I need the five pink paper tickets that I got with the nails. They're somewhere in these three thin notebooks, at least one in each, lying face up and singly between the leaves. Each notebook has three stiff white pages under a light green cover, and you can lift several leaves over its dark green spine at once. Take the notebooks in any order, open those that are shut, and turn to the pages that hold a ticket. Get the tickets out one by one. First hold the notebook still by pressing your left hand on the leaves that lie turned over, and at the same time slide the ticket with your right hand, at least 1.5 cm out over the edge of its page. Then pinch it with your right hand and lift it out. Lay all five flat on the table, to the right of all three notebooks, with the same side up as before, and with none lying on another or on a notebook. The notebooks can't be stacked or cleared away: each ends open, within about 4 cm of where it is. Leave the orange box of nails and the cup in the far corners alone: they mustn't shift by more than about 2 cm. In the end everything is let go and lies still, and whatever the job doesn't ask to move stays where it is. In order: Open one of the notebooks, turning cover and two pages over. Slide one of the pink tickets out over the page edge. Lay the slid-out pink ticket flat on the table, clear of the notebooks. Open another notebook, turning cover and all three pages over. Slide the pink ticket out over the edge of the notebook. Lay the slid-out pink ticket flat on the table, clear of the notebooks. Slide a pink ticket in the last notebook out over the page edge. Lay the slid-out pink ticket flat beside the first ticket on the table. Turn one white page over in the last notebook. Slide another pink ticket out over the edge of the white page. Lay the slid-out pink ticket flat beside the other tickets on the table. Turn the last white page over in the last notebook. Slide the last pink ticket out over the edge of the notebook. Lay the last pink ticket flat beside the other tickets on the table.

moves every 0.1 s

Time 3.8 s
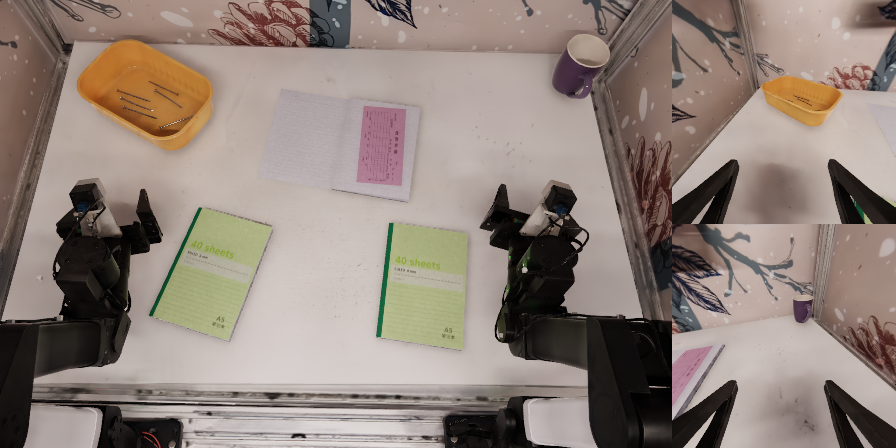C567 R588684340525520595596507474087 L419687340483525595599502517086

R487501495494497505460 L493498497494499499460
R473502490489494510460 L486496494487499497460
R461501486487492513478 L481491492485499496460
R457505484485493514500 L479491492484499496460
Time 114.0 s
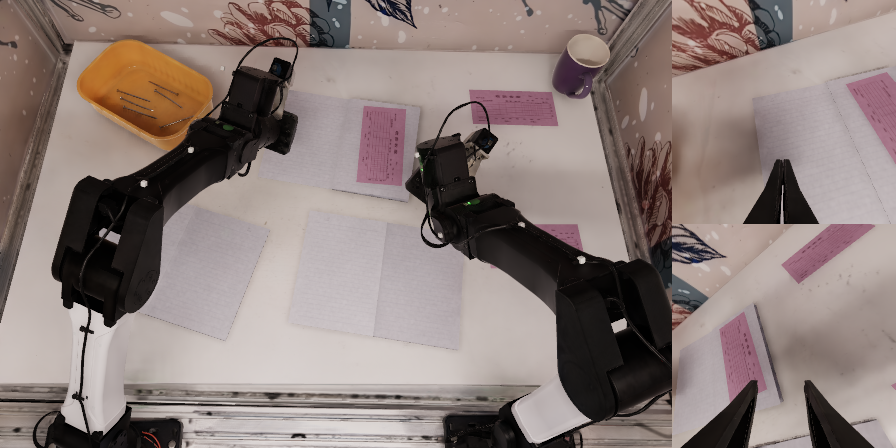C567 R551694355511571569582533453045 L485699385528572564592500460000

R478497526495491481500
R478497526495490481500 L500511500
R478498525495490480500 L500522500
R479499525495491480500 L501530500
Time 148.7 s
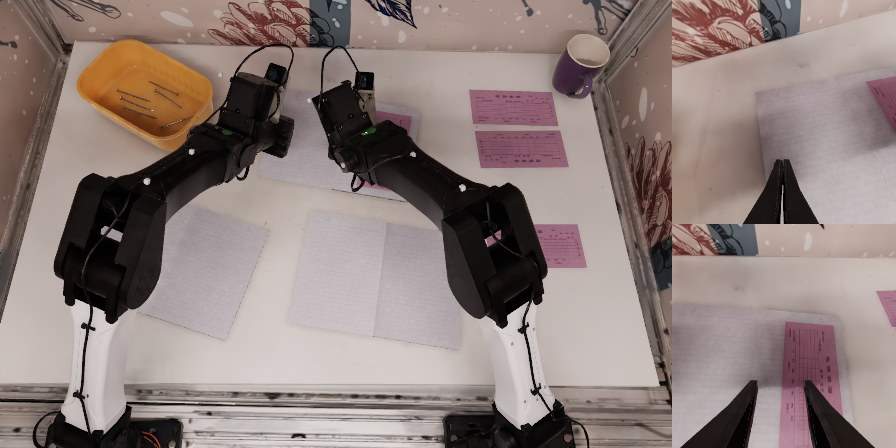C567 R522701378516575564599491486045 L484704386527572564592499462000

R512508502505504489500 L502518497
R510502501504503493500 L501519495
R509500500503502495500 L501519495
R508502499502501496500 L501519494
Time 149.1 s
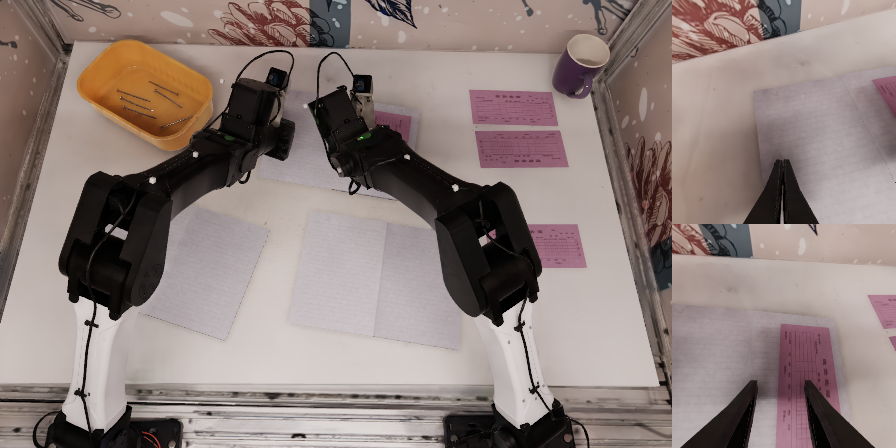C567 R523702379520572566598487484045 L484707386527571565592499462000

R508502498501501496500 L501519493
R507501499501501496500 L500518493
R506499499501501497500 L500518493
R504498500 L500517493
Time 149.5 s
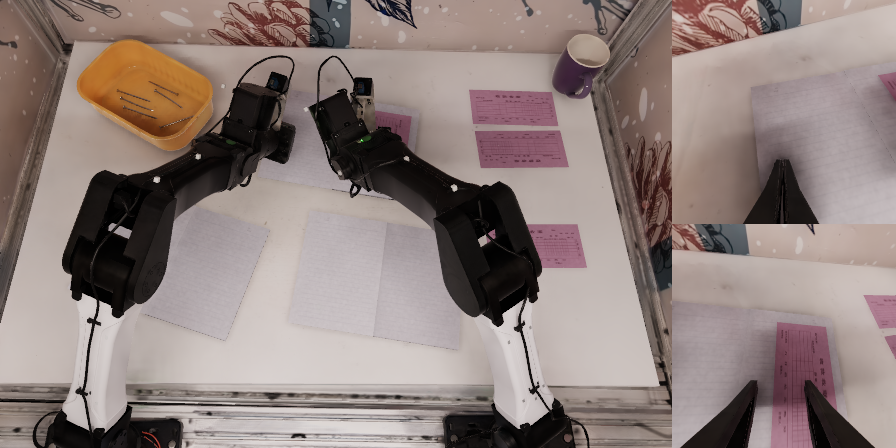C567 R524703378522571566597484484045 L484709387527570566592499462000

R503499500 L500515493
R501497500 L500512493
R500497501 L500510493
R500497500 L500510493498501501500
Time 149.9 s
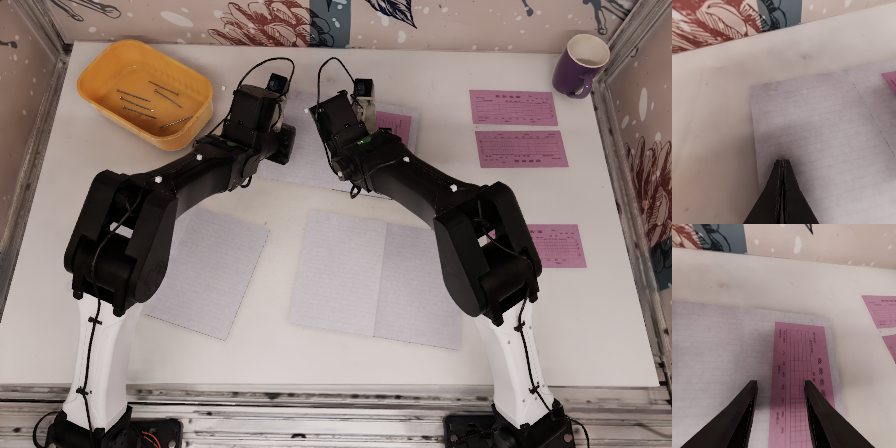C567 R525703378523571566597483484045 L484710387528570566592499462000

R500497500 L500510493497501501500
R500497500 L500510493497501502500
R500498500 L500510493497501502500
R500497500 L500509493497501502500
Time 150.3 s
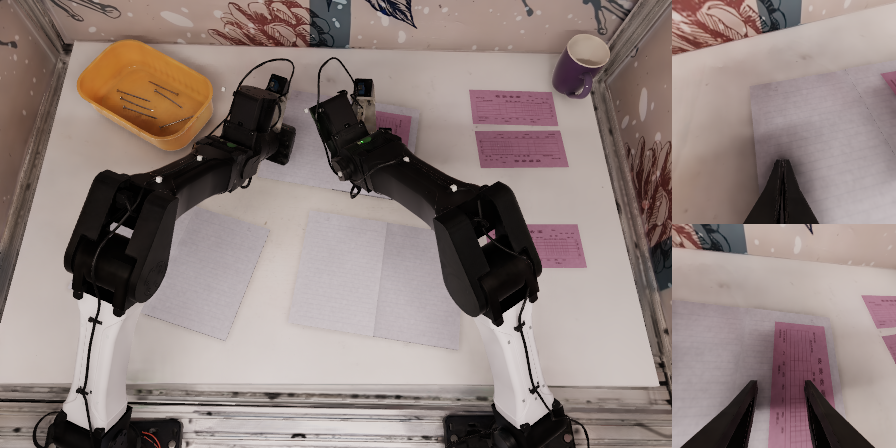C567 R525703378523571566597483484045 L484710387528570566592500462000

R500498500 L500509493497501502500
R500498500 L500509493496501501500
R500498500 L500509493496501501500
R500498500 L499509493496500501500
R500498500 L500509493496500501500
R500498500 L499508493496500501500
R500498500 L499508493496500501500
R500498500 L499508493497500501500
R499497501 L500507494497500501500
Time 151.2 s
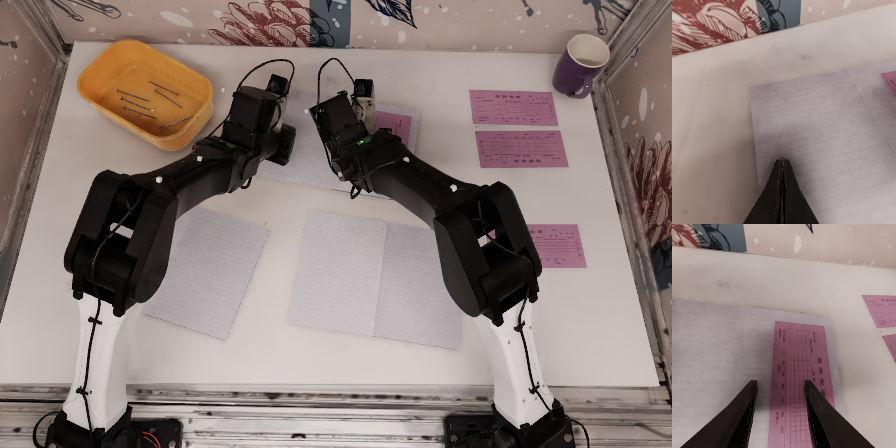C567 R525703378523571566597483484045 L484710387528569567592500461000

R499497501 L500507495497500501500
R499497501 L500507495497500501500
R499497501 L500507495497500501500
R500498501 L500507495497500501500
L500507495497500501500
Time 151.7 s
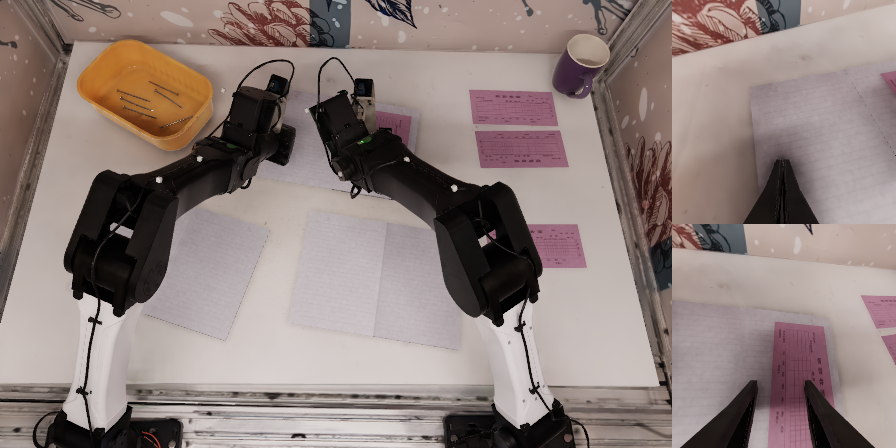C567 R525703378523571566597483484045 L484710387528569567592500461000

L500507495497500501500
L500507495497500501500
L500507494497500501500
L500507495497500501500
R500504501 L500507495497500501500
R500508502500501500500 L500507495497500501500
R500512503 L500507495497500501500
R500516504500502500500 L500506495497500501500
R500521504 L500507495497500501500
R500527503 L500507495497501501500
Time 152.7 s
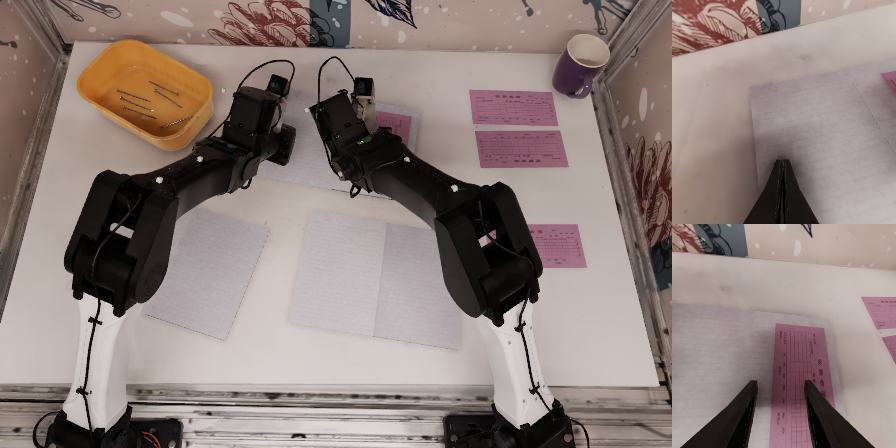C567 R524702379523570567597484483045 L484710387528569567592500462000

R504530501 L500507495497501501500
R508533499 L500507495497501501500
R514533496498501498500 L500506495497501501500
R518530495497501498500 L500506495497501501500
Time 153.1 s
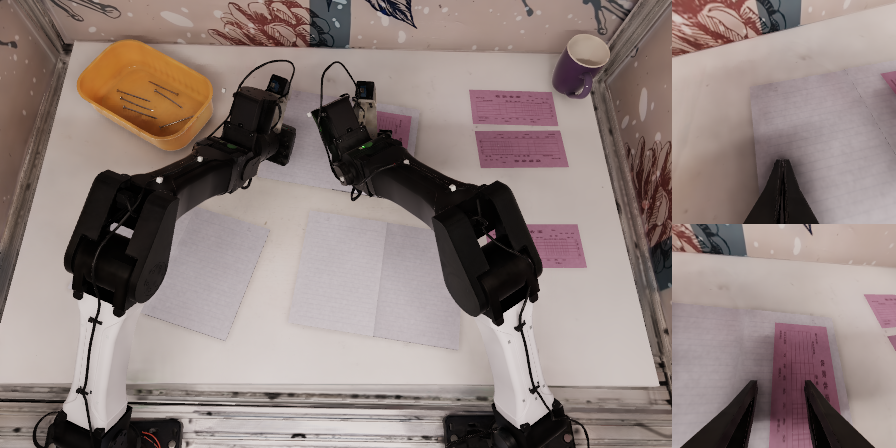C567 R526706379523570568597485483045 L484710387528569567592500462000

R520524496497501499500 L500506495497501501500
R519515498 L499506495497501501500
R519510498 L500506495497501501500
R521510496 L500506495497501501500
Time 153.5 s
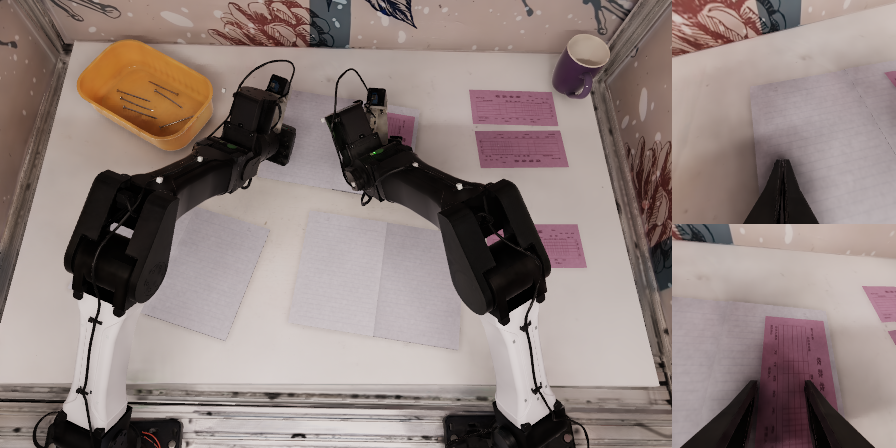C567 R531708378523570567597486482045 L484710387528569567592500462000

R522510495 L500506495497501501500
R521510495 L500506495497501501500
R521510495 L500506495497501501500
R520510495 L500506495497501501500
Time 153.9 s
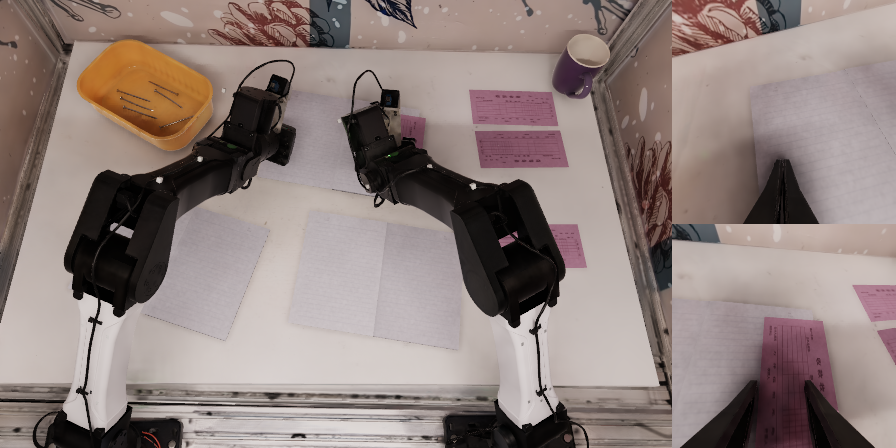C567 R536708377523570568597486481046 L484710387528569567592500462000

R515507495 L499506495497500501500
R510504496 L499506495497501501500
R505502497 L500506495497501501500
R503500496 L500506495497501501500
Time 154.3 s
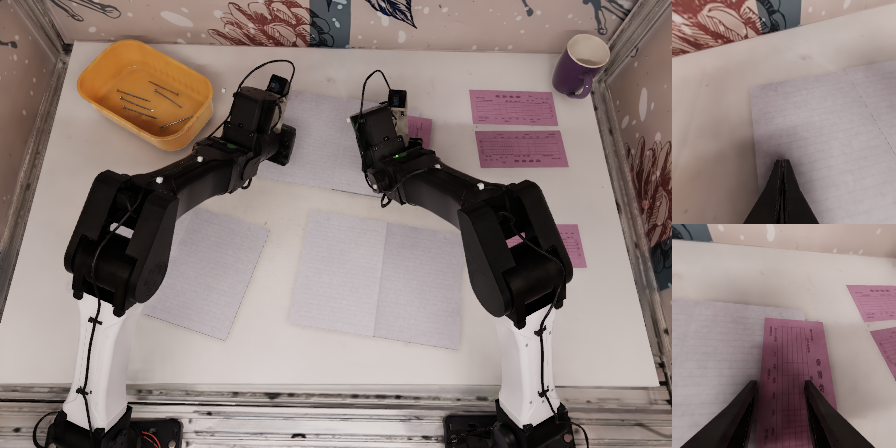C567 R539708377523570567597485481046 L484710387528569567592500462000

R502496496 L500506495497501501500
R502493497 L500506495497501501500
R500487497 L499506495497501501500
R497482499 L500506495497501501500
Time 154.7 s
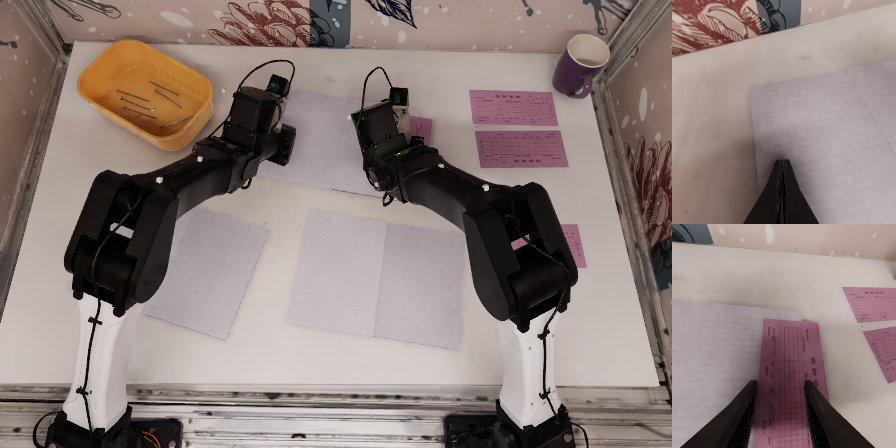C567 R539705376524571567597485482046 L484710387528569567592500462000

R497484500 L500506495497501501500
R498489501 L500506495497501501500
R500497499 L499506495497500501500
R500502499 L500506495497501501500
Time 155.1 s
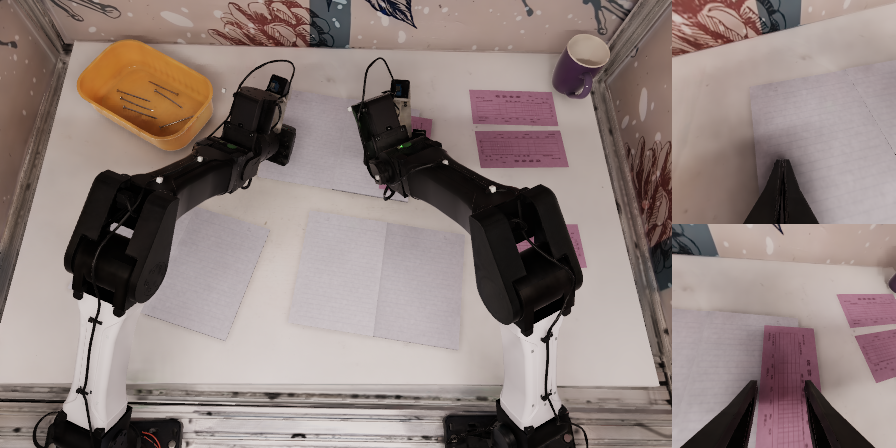C567 R539701377524571567597485482046 L484710387528569567592500462000

R499502500 L500506495497501501500
L499506495497500501500
L499506495
R499502500 L500506495
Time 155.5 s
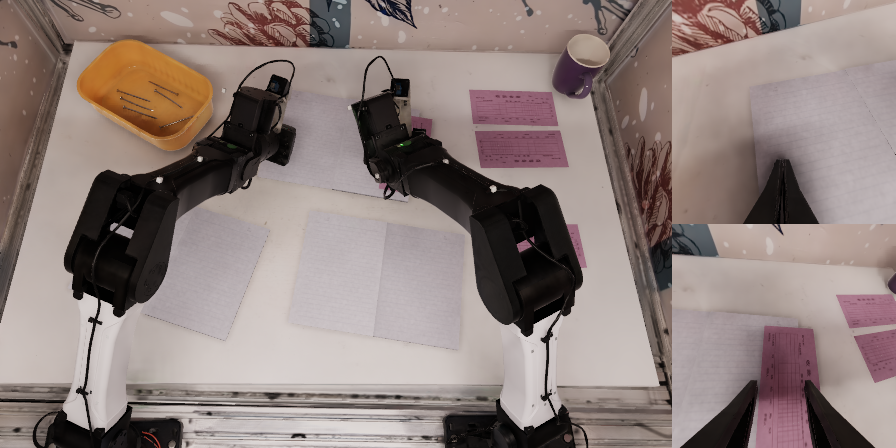C567 R539700377524571567597485482046 L484710387528569567592500462000

R499503500 L500506495497501501500
R500504499 L499506495
R500504500 L499506495
R500504500 L500506495
R500504500 L499506495
R504503499497498506500 L499506495
R509503498494497513500 L500506495
R512502496492495519467 L499506495
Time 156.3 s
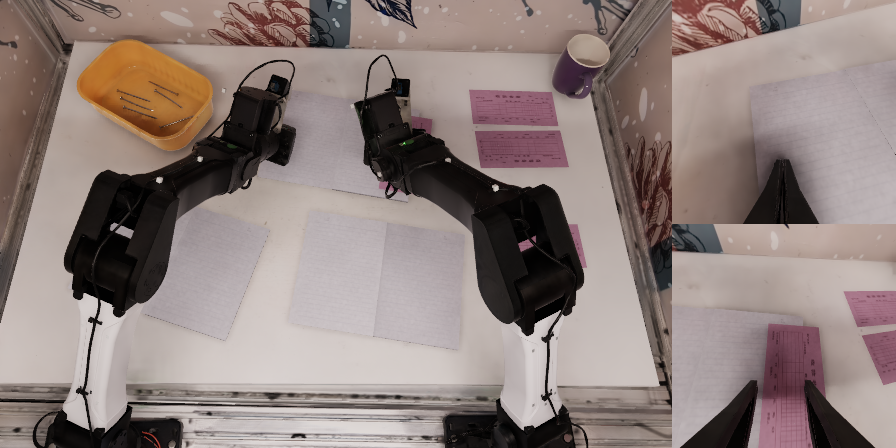C567 R539702377518574565598490484038 L484710387528569567592500462000

R518499495490495522467 L500506495
R516496493490494524482 L500506495
R510495491490493526500 L499506495
R506497489489492526500 L499506495
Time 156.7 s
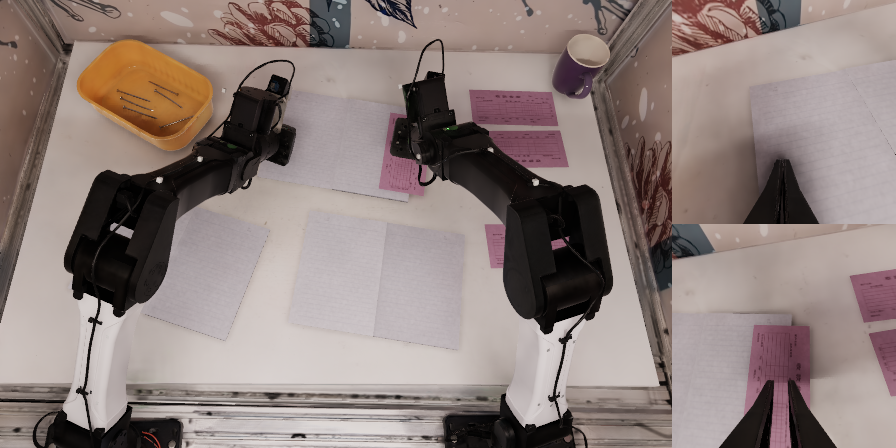C567 R546701378499581558599510486013 L484710387528569567592500462000

R506498488489492526500 L500506495
R506497488489492526500 L500506495
R505492490490492527500 L500506496
R504489492491491527500 L499506496
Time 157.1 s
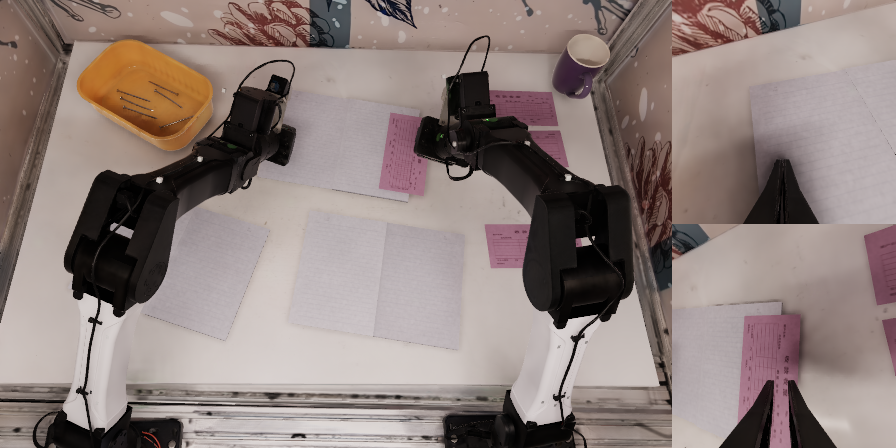C567 R551703375481585549595529487013 L484710387528569567592500462000

R504489493491491528500 L499506496
R504494492491490527500 L500506495
R504502489489490527500 L499506496
R503511487487490527500 L500506496
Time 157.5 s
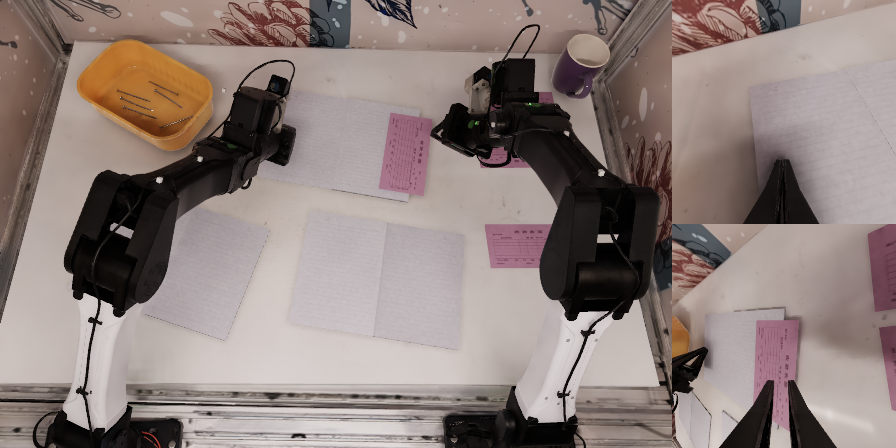C567 R556698376456579543584553489013 L484710387528569567592500462000

R502514485486490528500 L500506496
R499515486487490528500 L500506496
R497515486487490528500 L500506496
R494515487488490529500 L499506496
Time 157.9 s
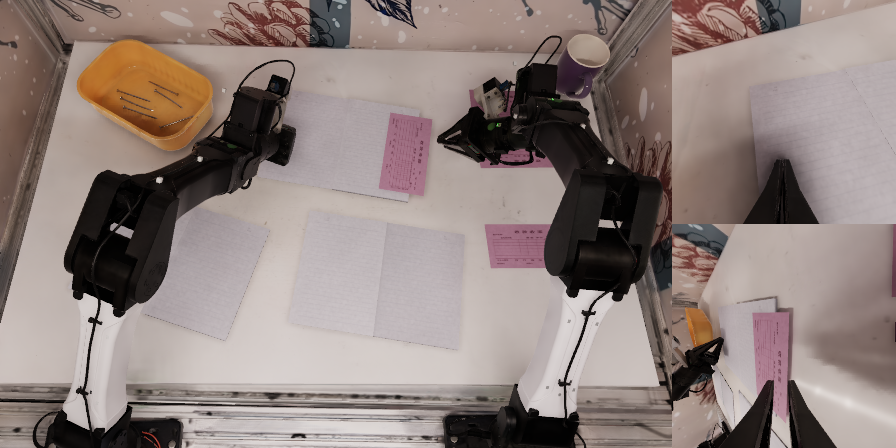C567 R559703376436571531571570487013 L484710387528569567592500462000

R493514487488491528500 L500506496
R493510486491493523500 L500506496
R491507487493495516500 L500506496
R490504489496496511500 L500506496
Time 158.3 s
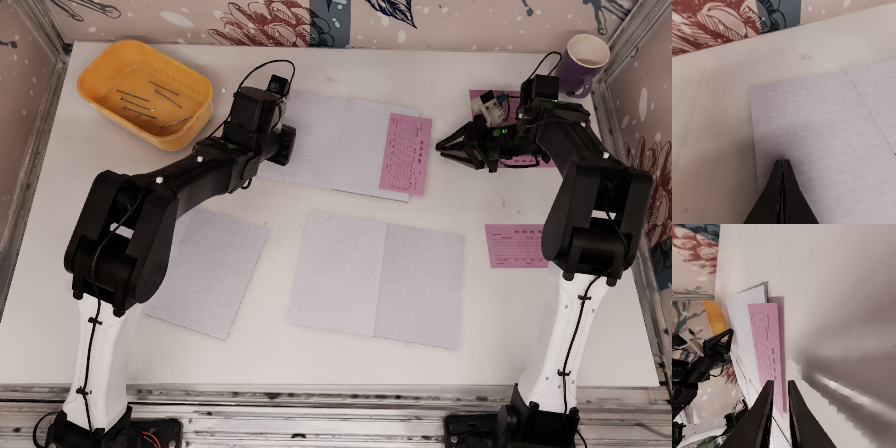C567 R559707374424561522559579485013 L484710387528569567592500462000

R490504494498497508500 L500506496
R491508495498498506500 L500506496
R492511496498499506500 L499506496
R491512496498499505500 L500506496
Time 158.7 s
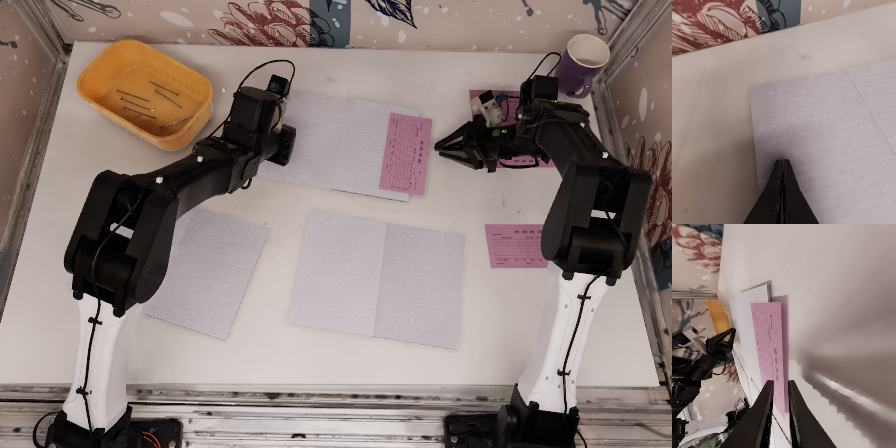C567 R558706374423560523558580486013 L484710387528569567592500462000

R491512495497499505500 L500506496
R491512493496499505500 L500506496
R492513491495499505500 L500506496
R493512491495499505500 L499506496
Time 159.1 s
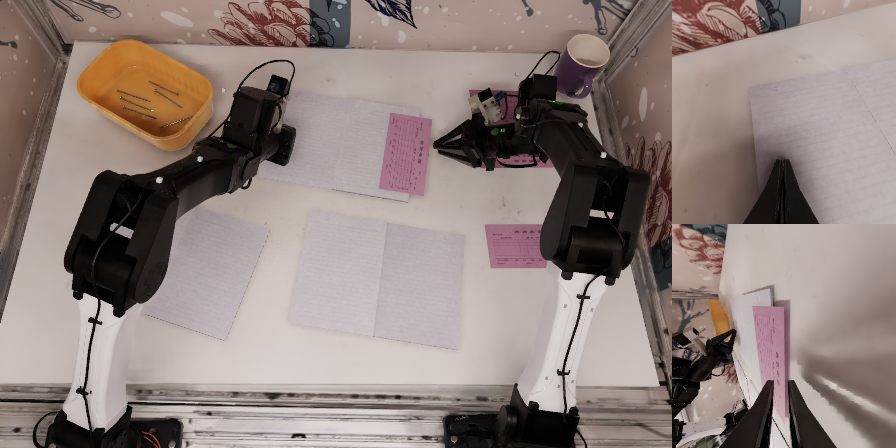C567 R558706375423559524558580487013 L484710387528569567592500462000

R493512490495499505500 L499506496
R493512490495499505500 L500506496
R494510491496499505500 L500506496
R495506495497499504500 L500506496
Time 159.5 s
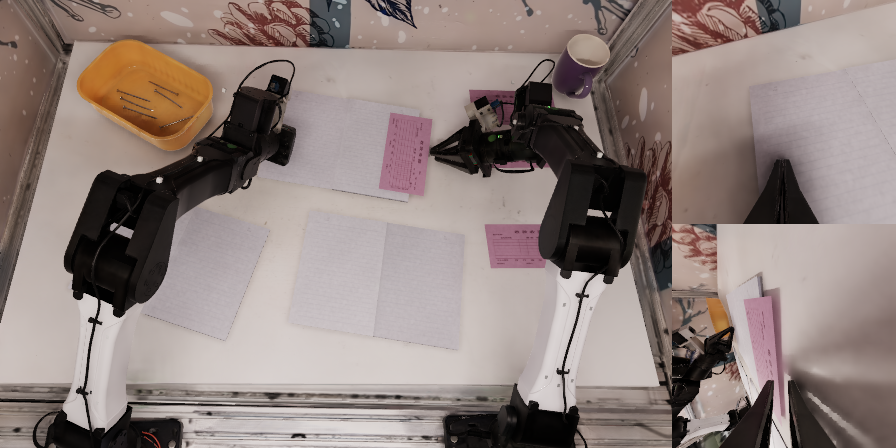C567 R556710373421558521555582484013 L484710387528569567592500462000

R497500498 L499506496
R499498500 L499506496
L500506496
L500506496
L500506496
R498503500 L500506496
R495507501 L499506496
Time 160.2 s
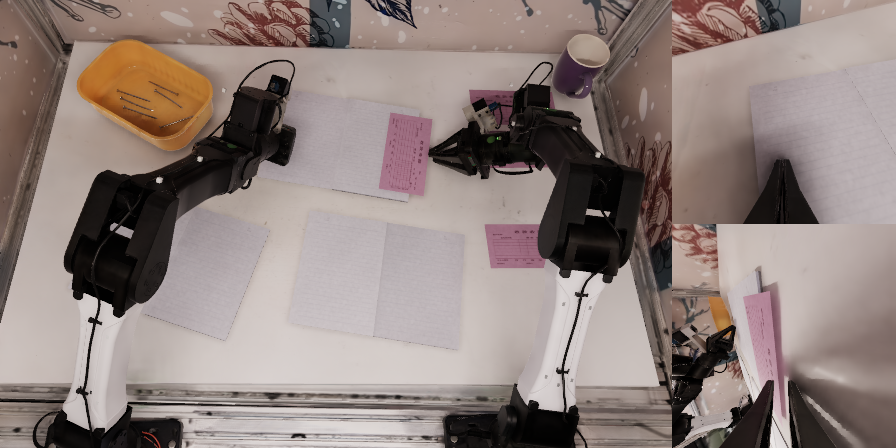C567 R555710373420556520554583484013 L484710387528569566592500462000

R492507501 L499506496
R490507502 L499506496
R491507501 L499506496
R493507501 L500506496
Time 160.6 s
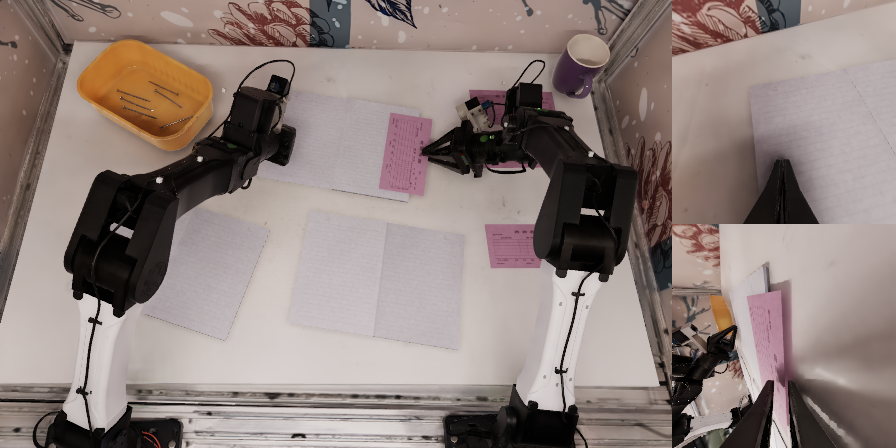C567 R552710374419555520553583485013 L484710387528569566592500462000

R495507500 L500506496
R496507500 L499506496
R497505500499501498494 L500506496
R499504499499501497494 L500506496
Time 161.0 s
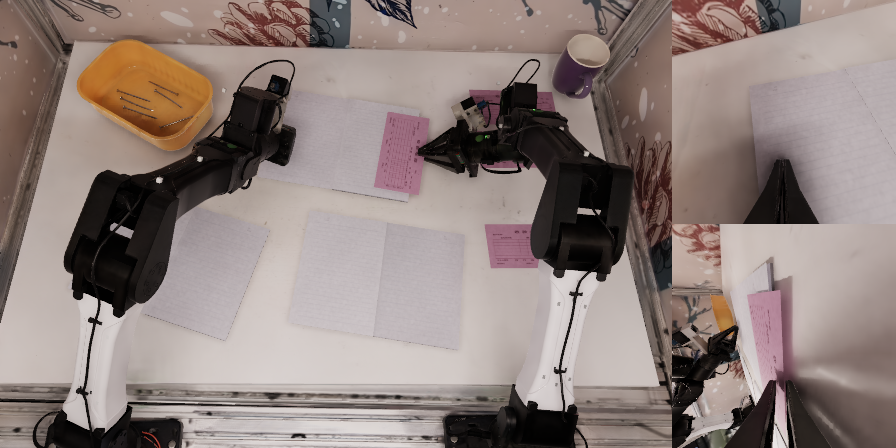C567 R550710374418554520552584485007 L484710386528569566592500462000

R500498499500501497500 L499506496
R501492500500501497500 L499506496
R501484500500501497500 L500501496
R501476500500501497500 L500496496
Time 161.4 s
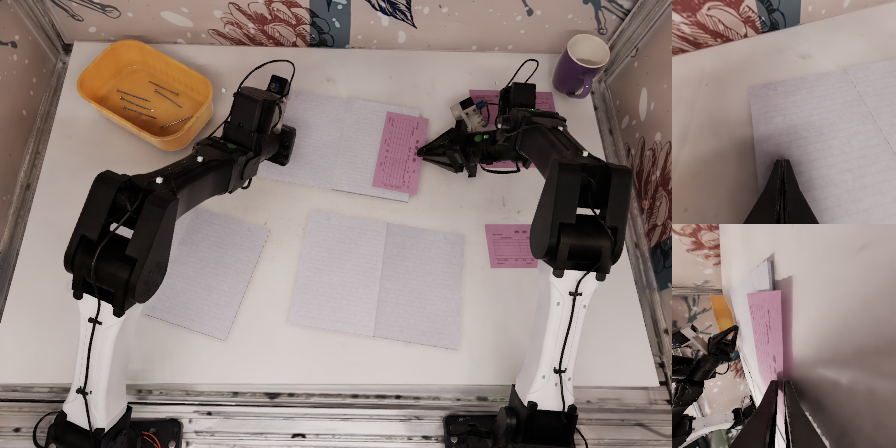C567 R550710374418555519552584484005 L484710386528570566592500461000

R501468501501501497500 L500489496
R501460502502501497500 L500482496
R503454503503501497495 L499476497
R505450504504501497500 L499469499
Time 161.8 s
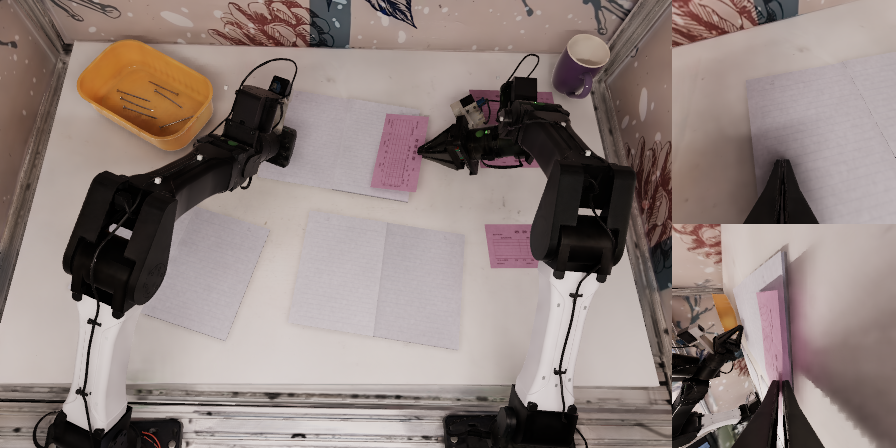C567 R549705373418555517552583481002 L484710384527573563592500461000

R505459504505501496500 L499470503
R505469503504501496500 L500470507504499498500
R505477502504501497500 L500469511506499497500
R505481503504501497499 L500469512507499497500
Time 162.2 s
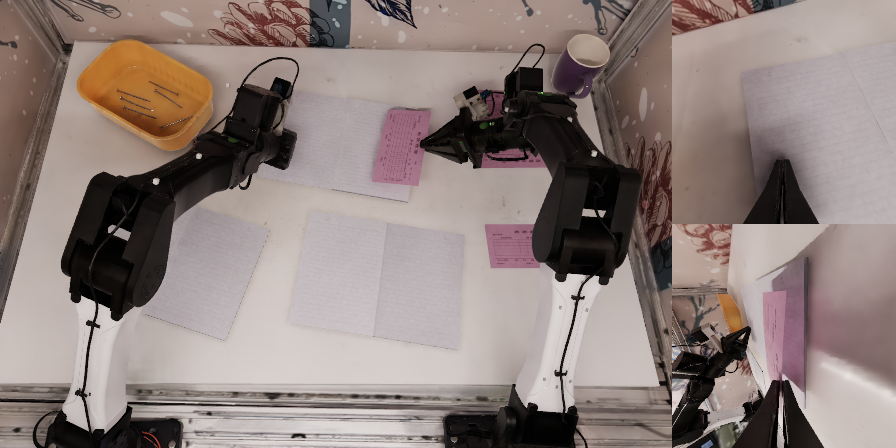C567 R549701373418555517552583481002 L484710382526576560592500460000

R505481504505501497499 L500469513508499497500
R505481504505501496499 L500469513508499497500
R505482505505501497499 L500470514508499497500
R504484504505501498499 L501471514508499497500
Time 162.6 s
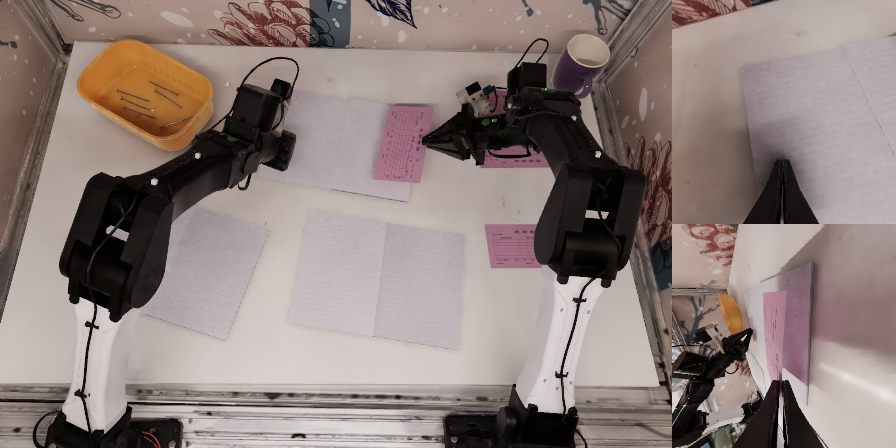C567 R550697373419556519554583483002 L484710381525578557592499460000

R503491503503501499499 L501472516509499496500
L502472517510499496500
R501505500 L503473517510499496500
R500506500 L505474516510499496500
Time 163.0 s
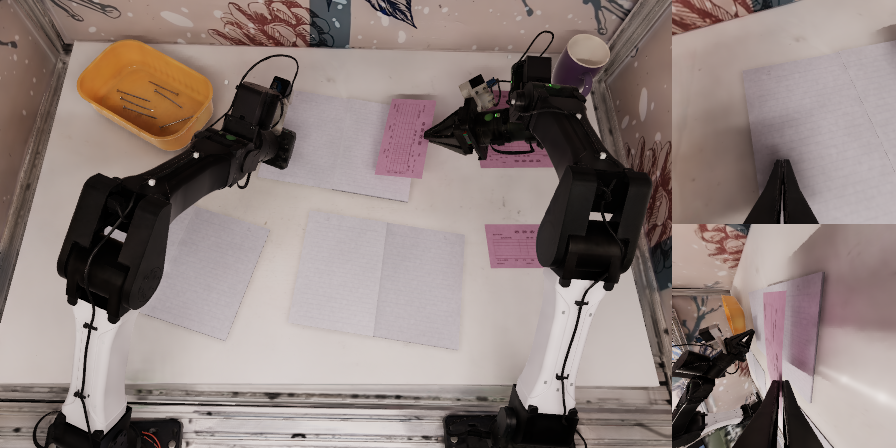C567 R550694374420556520554583485002 L484708381526576559592499460000

R500506500 L504480514508499497500
R500506500 L502488510505499498500
R500506499 L500496505
R499506498 L499502501
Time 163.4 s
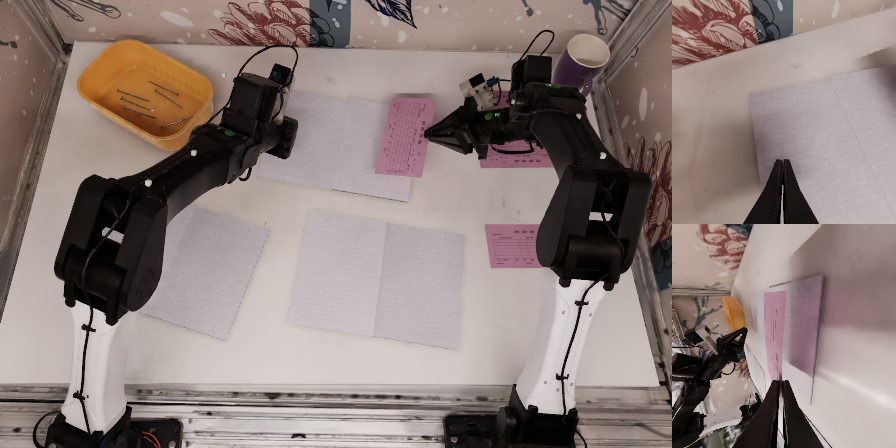C567 R550694374420556521554583486002 L485703385528572564592499460000

R499506498 L498504499
R500505498 L498504499
R500503499 L498504499
R500503499 L498504499
R499503499 L498504499
R500503499 L498504499
R500503499 L499504499
R500503499 L498504499
R499503499 L499504499
R499503499 L499504499
R500503499 L499504499
R500502500 L499504499
R500502500 L499503499
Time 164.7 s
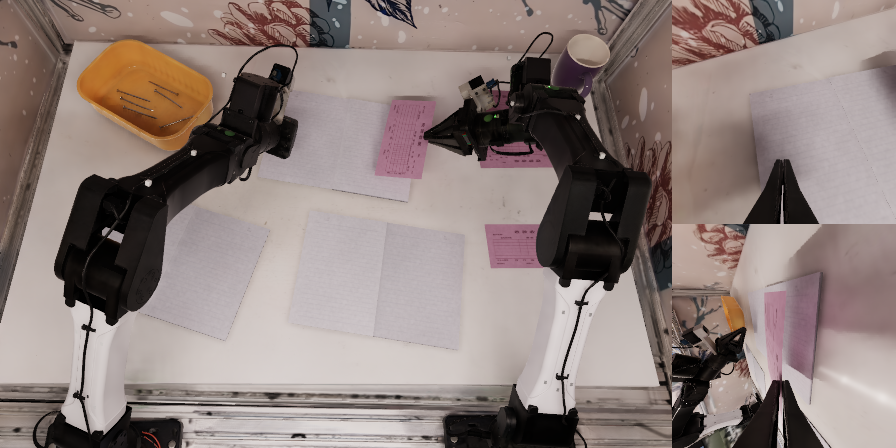C567 R550695374420556520554583485002 L485703385528572564592499460000

L499503499
L499503499
L499503499
L499503499
L499503499
R506494496500508500499 L499492500500499500500
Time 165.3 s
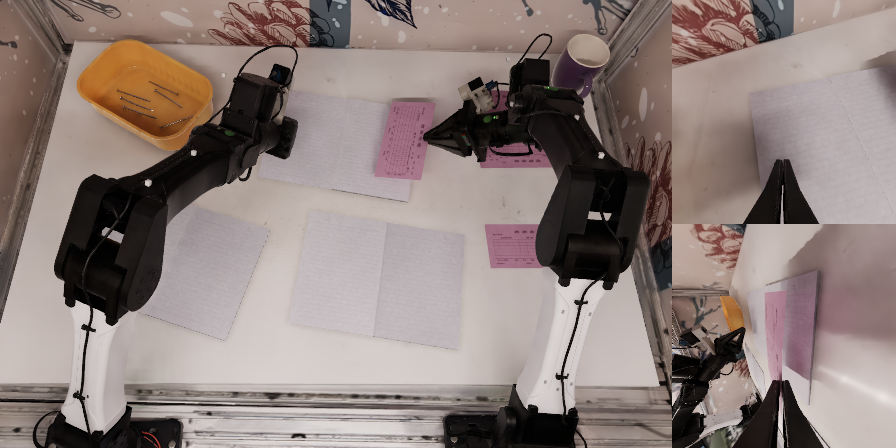C567 R550696373420557520554582484002 L485703384528572563592499460000

R513490492501516500499 L499481500500497500500
R523486487502522500499 L491468499500496500500
R533472495508526498499 L484455500502495500500
R532465509513522497499 L483454500503496499500
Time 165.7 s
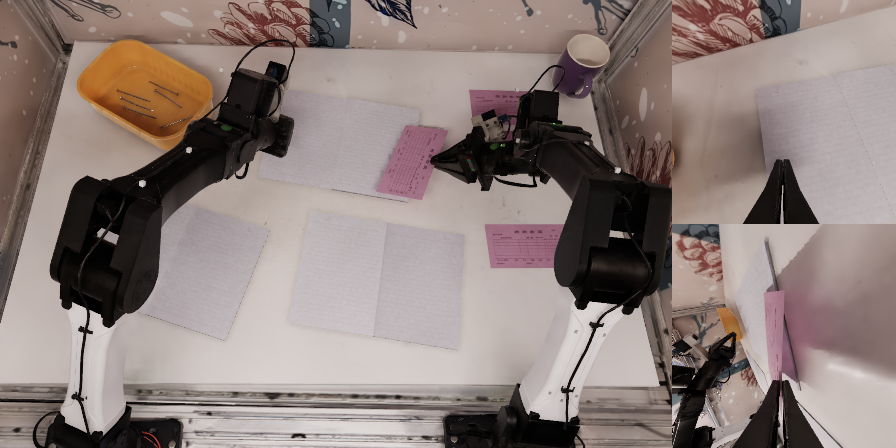C567 R555700364424558529549581466002 L482700384525574562593499464000

R533471509513522497499 L474455500504495499500
R532481505511522497499 L468461499503495499500
R529488499508519497499 L470472496502496499500
R534487498509522497499 L470480493
